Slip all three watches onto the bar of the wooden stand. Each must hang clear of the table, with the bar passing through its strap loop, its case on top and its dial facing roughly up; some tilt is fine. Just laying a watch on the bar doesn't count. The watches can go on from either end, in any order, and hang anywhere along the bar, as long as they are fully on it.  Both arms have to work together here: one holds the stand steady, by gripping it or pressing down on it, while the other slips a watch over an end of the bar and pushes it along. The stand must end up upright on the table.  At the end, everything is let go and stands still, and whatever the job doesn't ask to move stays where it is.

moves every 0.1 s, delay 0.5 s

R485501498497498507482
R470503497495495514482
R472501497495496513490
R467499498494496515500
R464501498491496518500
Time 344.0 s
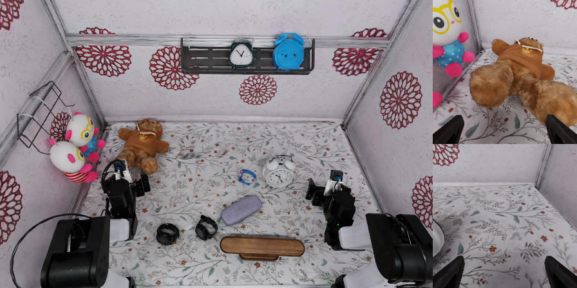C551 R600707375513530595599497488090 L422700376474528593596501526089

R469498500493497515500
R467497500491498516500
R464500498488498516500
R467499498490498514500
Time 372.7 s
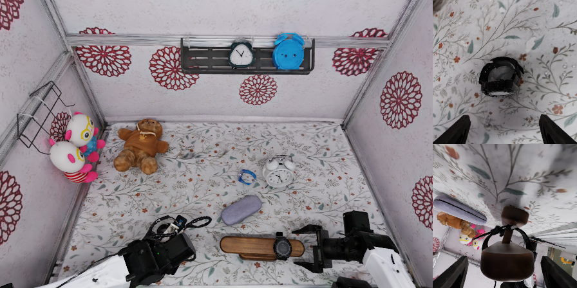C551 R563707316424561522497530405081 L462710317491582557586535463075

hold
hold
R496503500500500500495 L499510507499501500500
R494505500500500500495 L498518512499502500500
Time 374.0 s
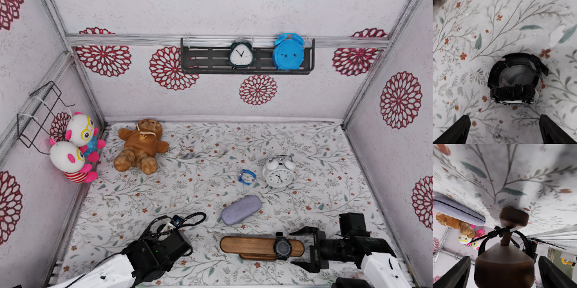C551 R561709316424561522497530405076 L456716321483580558584543466075

L508507508500504496500
L509505506500504496500
L508503505500503496500
L509500504500503496500
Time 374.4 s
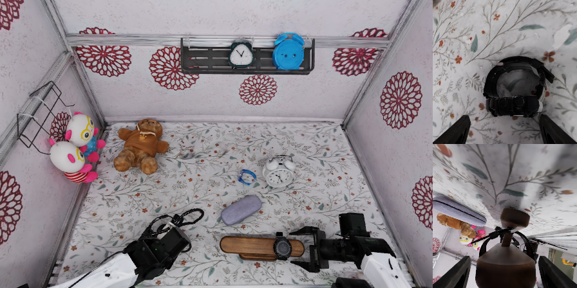C551 R561709316424561523496530405076 L456720323484580558583543464075

L508500503500503496500
L507500502499502496500
L507500502499502496500
L506500502499502497500
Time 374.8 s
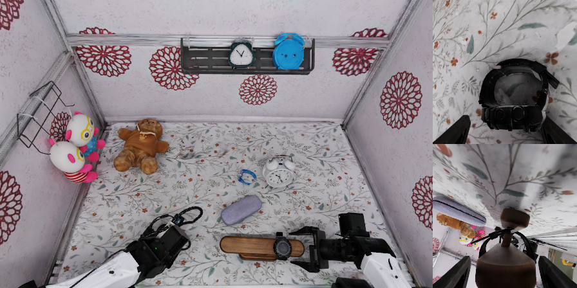C551 R561709316424561522496531405076 L455722325484580558582543463075

L505499502
L503499501
hold
hold
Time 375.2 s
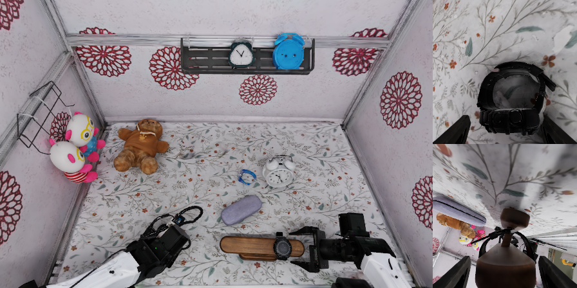C551 R561709316424561522496531405076 L456722325486580558583542462075

hold
hold
hold
hold
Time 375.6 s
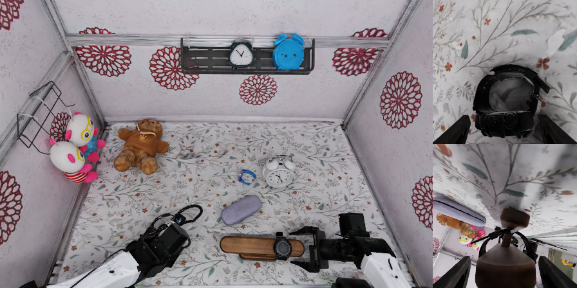C551 R561709316424561522496531405076 L457722325488581558583540461075

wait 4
R500500500500500500495 L500499501501500500495
R500500500500500500495 L500499501501500500495
R500499500500500500491 L500499501501500500491
R500500500500500500491 L500499501501500500491
R500500500500500500491 L500499501501500500491
R500500500500500500491 L500499501501500500491
R500500500500500500491 L500499501501500500491
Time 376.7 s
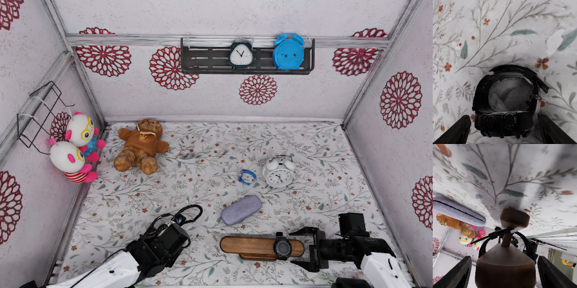C551 R561709316424561522496530405073 L458722325489581558583540460072

R500500500500500500491 L500499501501499500491
R500500500500500500491 L500500500500499500491
R500499500500500500491 L499500500500500500491
R500500500500500500491 L499500500500500500495
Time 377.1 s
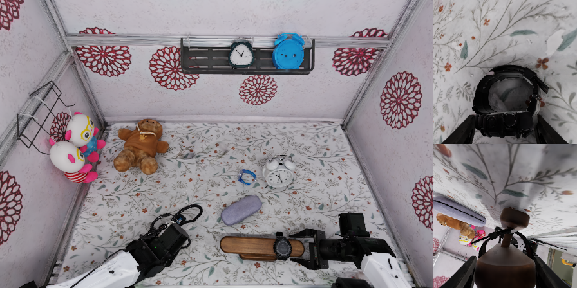C551 R561709316424561522496530405060 L458722325489581558583540460060

R500500500500500500495 L500500500500500500495
R500499500500500500495 L499500500500500500495
R500500500500500500495 L499500500500500500506
R500500500500500500506
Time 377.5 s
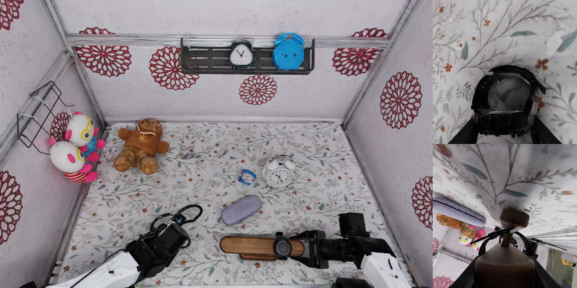C551 R561709316424561522496530405051 L458722325489581558583540461053

hold
hold
hold
L504489496499498498500
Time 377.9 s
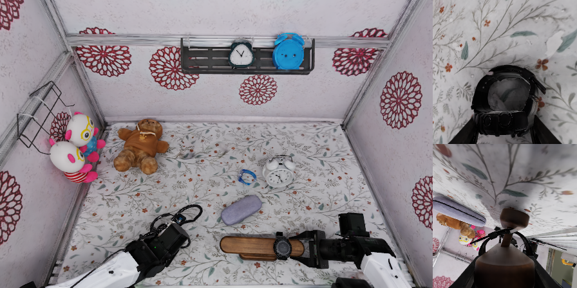C551 R561709316424561522496530405051 L458722325489581558583540461053

L507477492499496495500
L512476492497492489500
L514483493495488484500
L513496491490485481500
L516501489488484480500
L520500490487484478500
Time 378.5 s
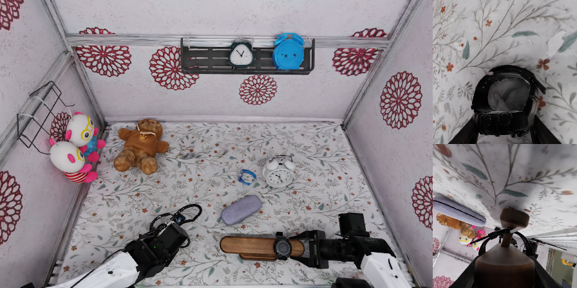C551 R561709316424561522496530405051 L458721325489581558583539461053

L523498491487483477500
L523497491486483477500
L523497491486482477500
L523497490485482478500
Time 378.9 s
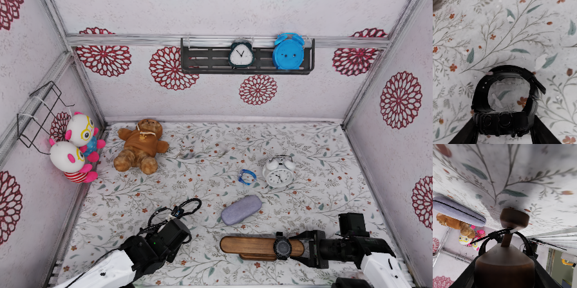C551 R561709316424561522496530405051 L462714325495582557592526470053

L523498489484482478500
L523497489483482479500
L523497489483482479500
L524496489482483480500
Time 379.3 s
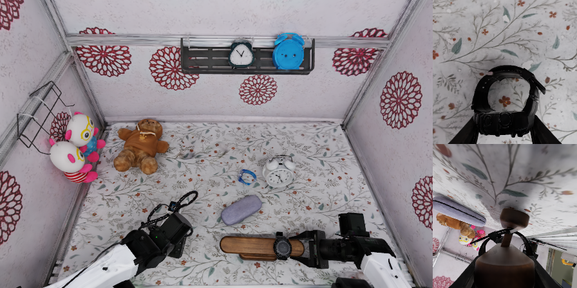C551 R561709316424561522496530405051 L468713324504587549598505483053

L524496489481483480500
L523495489480482481500
L523495489480482482500
L523495488479482482500
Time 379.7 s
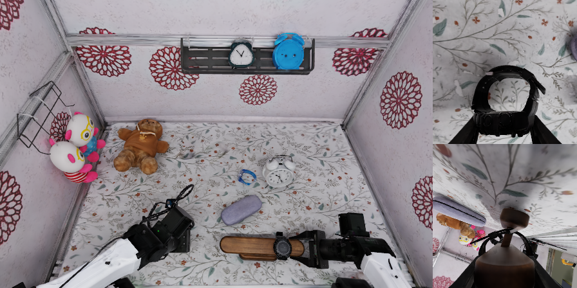C551 R561709316424561522496530405051 L473712323514590541599484501053

L523495488479483483500
L523495487478483483500
L523494487477483484500
L523493487476483484500
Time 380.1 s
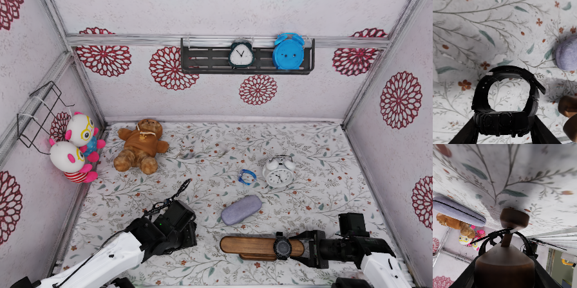C551 R561709316424561522496530405051 L479710322524591532593468520053

L523492487476483485500
L522492487475483486500
L522492487474484486500
L517495488479488490500
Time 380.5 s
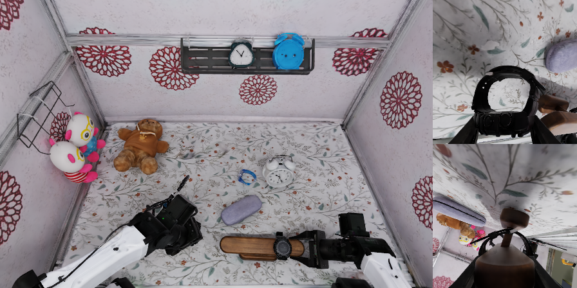C551 R561709316424561522496530405051 L485708321533591524582460541053

L516495487480490490500
L515495487481491491500
L515494489481491491500
L513495491484493493500
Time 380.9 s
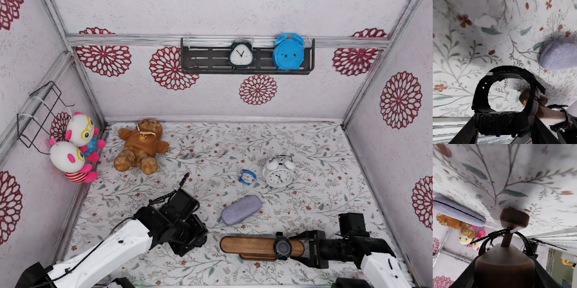C551 R561709316424561522496530405051 L491706320542590514568458561053

L512495491485494494500
L513494490484494494500
L514494490483493493500
L513495489483493493500
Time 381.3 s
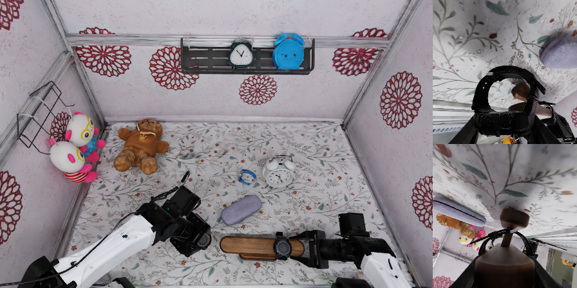C551 R561709316424561522496530405051 L494705318548587506557463573053

L510496490486495495500
L508497491489498496500
L507497493492499496500
L505497493493500497500
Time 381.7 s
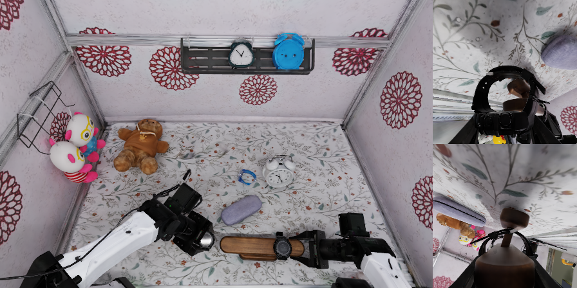C551 R561709316424561522496530405051 L497704318552585502550468580053

L505498493493500497500
L505498493494500497500
L504498494495500498500
L502498495496500499500
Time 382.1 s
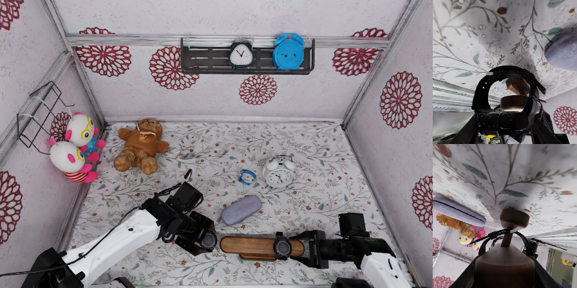C551 R561709316424561522496530405051 L498704317554584498545473585053

L501499497
L500500497
L499501498
hold
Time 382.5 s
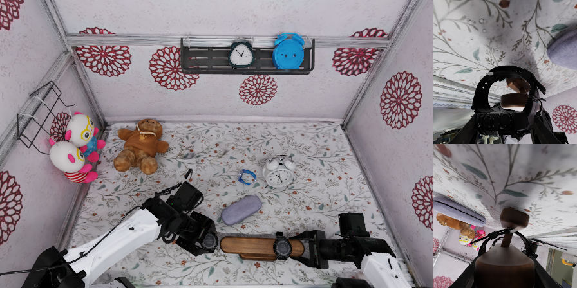C551 R561709316424561522496530405051 L499703316556583496544474586053

hold
hold
hold
L508500501501499500500
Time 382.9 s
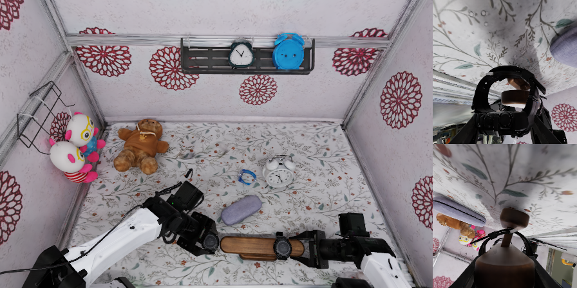C551 R561709316424561522496530405051 L500703315557582494544476587053

L516500502501498499500
L521500503
L523499506502498499500
L523499507503498500500
L522499507504498500500
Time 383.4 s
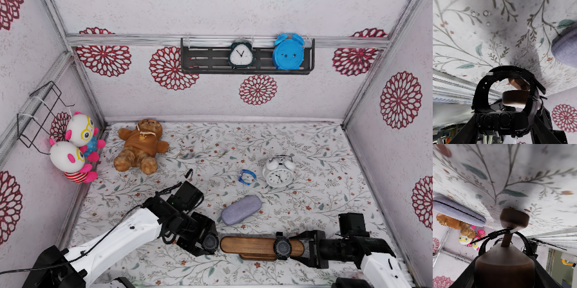C551 R561709316424561522496530405051 L500703315557582493544477587053

L527500505504502501500
L531501504504505502500
L536500504503507503500
L535500503503507503500
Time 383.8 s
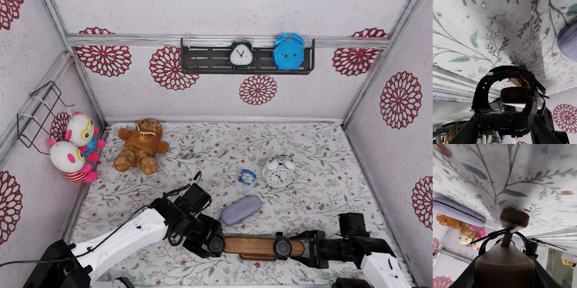C551 R561709316424561522496530405051 L505703314557582491544479587053

L523500504503504502500
L517502503503503502500
L514503503503503503500
L516503503502503503500
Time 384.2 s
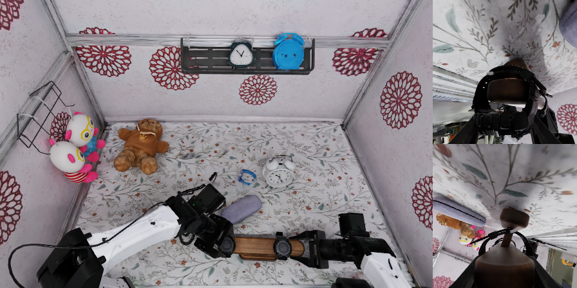C551 R561709316424561522496530405051 L514703314555583489548479585053

L515502502502503502500
L510503502502502502500
L508504502502501502500
L508505502502501502500
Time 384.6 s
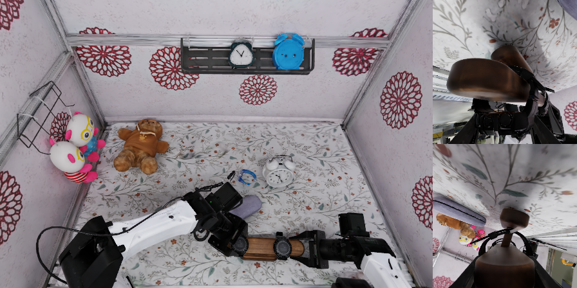C551 R561709316424561522496530405051 L523703314554583486554479582053

L508506503503501502500
L508507503
L507506503
L505504504
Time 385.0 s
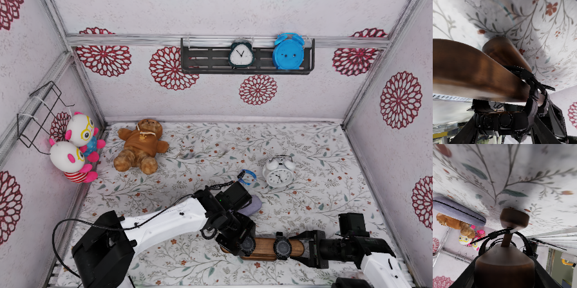C551 R561709316424561522496530405051 L527703314553583484556479580053

L504502505
L503501505
L503502505
L503502504
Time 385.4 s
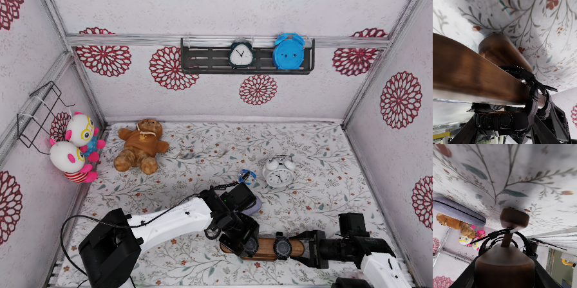C551 R561709316424561522496530405051 L530704314552584483558480579053

L503502504
L502501503
L501500502
hold
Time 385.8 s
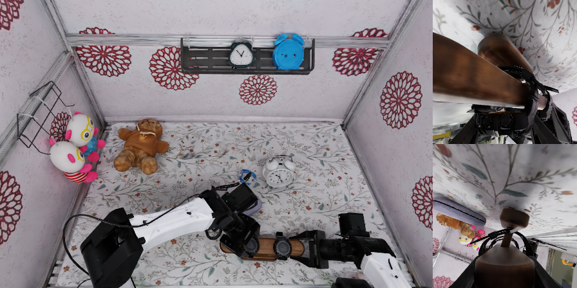C551 R561709316424561522496530405051 L530704314551584483558480579053

hold
hold
L500500500499500499523
L500500500499500500523
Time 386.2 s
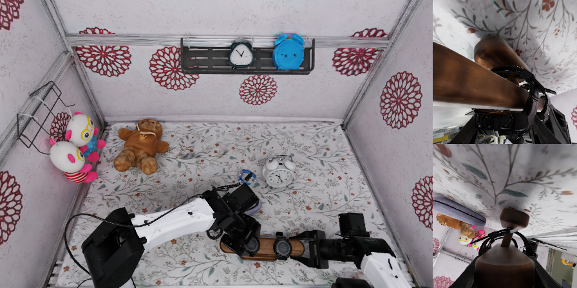C551 R561709316424561522496530405051 L531705315551585485558479579053

L500500499499500500515
hold
L498502499
L498502498
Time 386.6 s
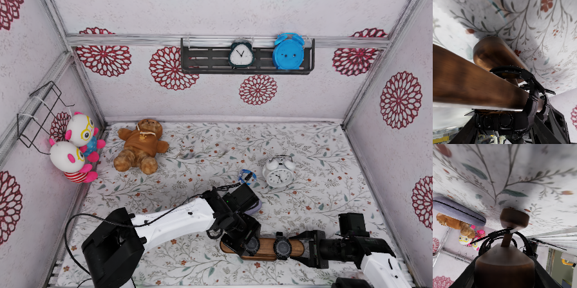C551 R561709316424561522496530405051 L531705315551585486558478579056

L498502498
L499502498
L498502498
L498502498
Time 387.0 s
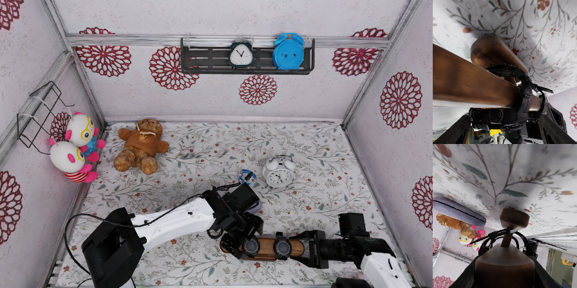C551 R561709316424561522496530405051 L531704315552584486558478579074

L499501498
L499501498
L499501499
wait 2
L491483503501500500495
L483466507501501500495
L483463514506508498491
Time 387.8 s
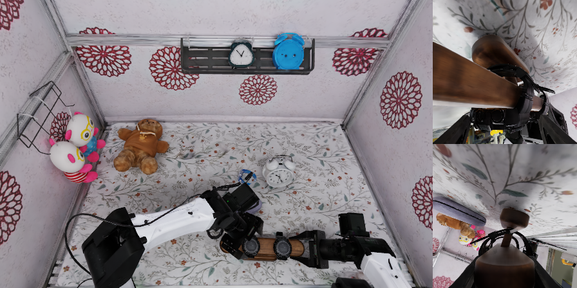C551 R561709316424561522496530405051 L531704315552584485558478579074

L484464519512515496491
L487476519516522496492
L489486518517525497500
L491492520518526497500
L494497522518527498500
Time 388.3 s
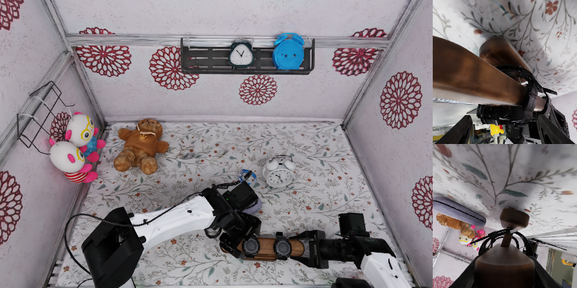C551 R561709316424561522496530405051 L529702316549585484558481579069

L496502524519527499500
L497502525519527499500
L497503526520527498500
L497503528520527499500
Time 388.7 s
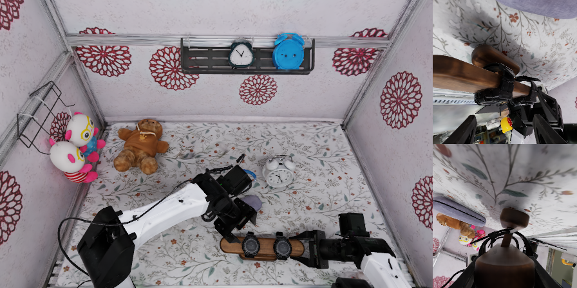C551 R561709316424561522496530405051 L525695322550586486569470566061

L497504529521527499500
L498505530521527499500
L497505530521527499500
L497505531521527500500
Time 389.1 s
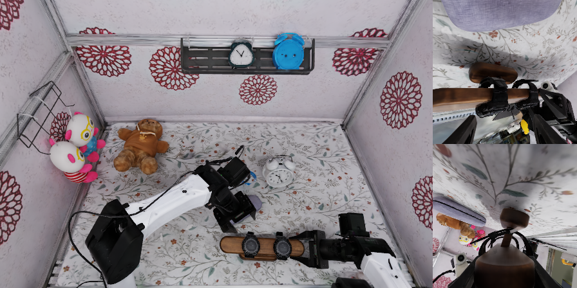C551 R561709316424561522496530405051 L524696328548587487582461543061

L497505531521527500500
L497505531521527500500
L496505530521527500500
L497505531521527500500
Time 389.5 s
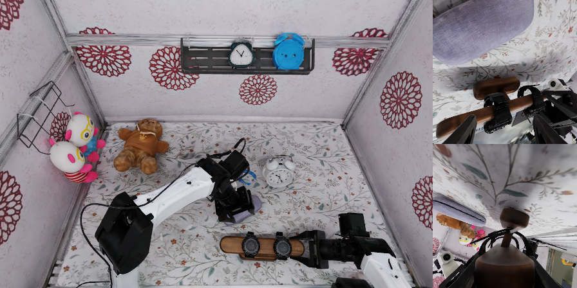C551 R561709316424561522496530405051 L524698335547588488588455516061

L497504531521528500500
L497504531520528500500
L496504530520528501500
L496504529520528501500
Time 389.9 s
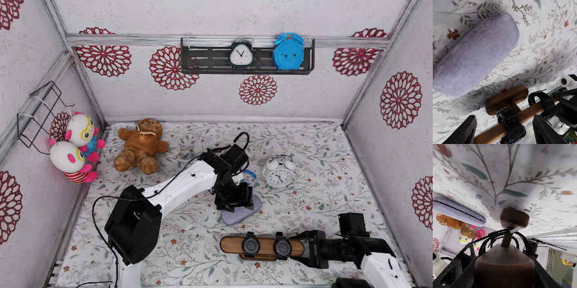C551 R561709316424561522496530405051 L524701343545589491588454487061

L496504529520528501500
L496504529520528501500
L495504530520527501500
L495504530519527501500
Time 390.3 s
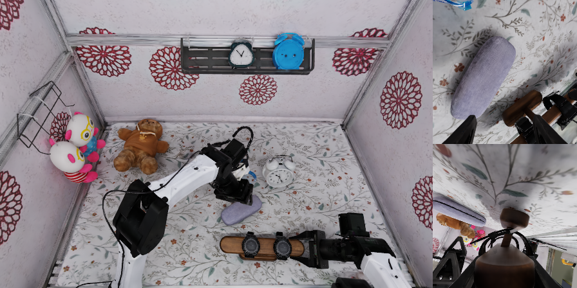C551 R561709316424561522496530405051 L524703351544590494581457460061

L495503530519527501500
L496503530520528501500
L495504528520528501500
L496504528519528502500
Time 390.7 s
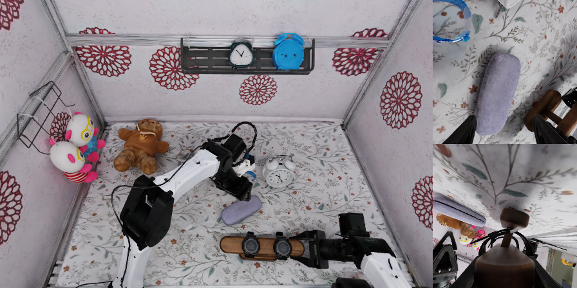C551 R561709316424561522496530405051 L523704358543590496568465435061

L496504529519527502500
L496504530520527502500
L495505528519527502500
L495505529520527502500
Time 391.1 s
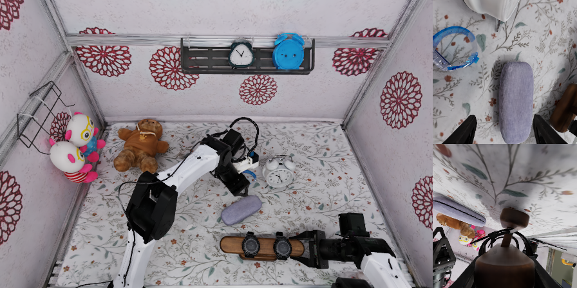C551 R561709316424561522496530405051 L523706365542591499549476416061

L496505530520527502500
L495505529520527503500
L497504530520527503500
L497504530520527503500
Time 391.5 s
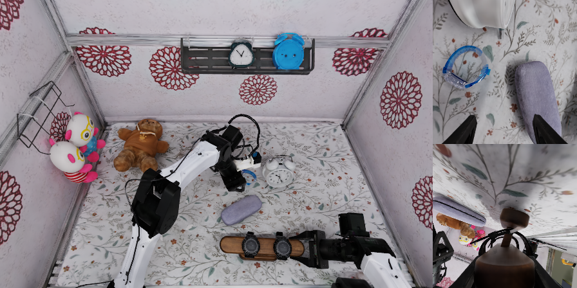C551 R561709316424561522496530405051 L522708372542591502527490404061

L496503523515520502500
L495503520514518503500
L495503519513517503500
L497502520513517502500
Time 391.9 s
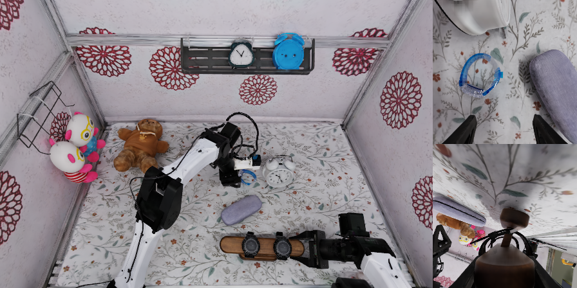C551 R561709316424561522496530405051 L522710379542591505502505400061

L497502516511513502500
L495503515510511502500
L496502515510510502500
L496502517510511502500
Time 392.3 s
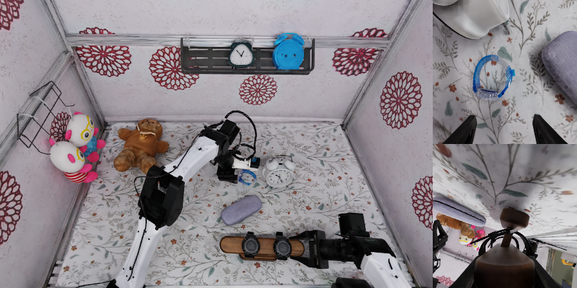C551 R561709316424561522496530405051 L521711384542591508483517403061

L497503519511511502500
L497502518510510502500
L496501514508507502500
L497499511506505501500
